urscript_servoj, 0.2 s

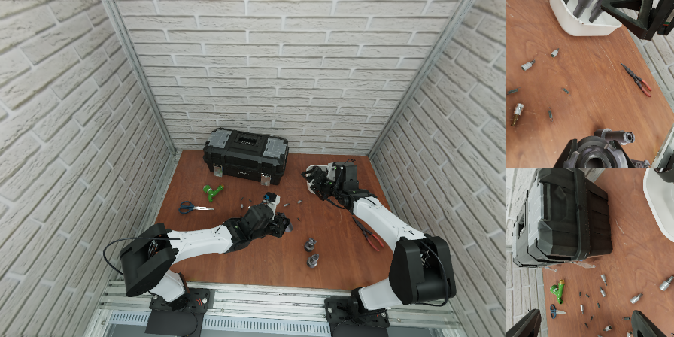R joints 11 88 61 -9 -23 54, 423 -160 189, 65 52 -55, -21 -58 -79, 80. L joints -54 88 47 10 0 -40, 258 -56 150, 50 -70 -51, -43 -71 56, 24. Camera -93 37 870, 64 5 -77, 6 -100 -1
servoj([0.1866, 1.5411, 1.0627, -0.1591, -0.4082, 0.9470]) # right
rq_move(37) # right
servoj([-0.9443, 1.5397, 0.8256, 0.1798, -0.0037, -0.6931]) # left
rq_move(190) # left

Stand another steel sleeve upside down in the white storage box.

servoj([0.2658, 1.4296, 0.8658, 0.1495, -0.4718, 1.3081]) # right
rq_move(36) # right
servoj([-0.8270, 1.5212, 0.7964, 0.4297, 0.0183, -1.1889]) # left
rq_move(255) # left
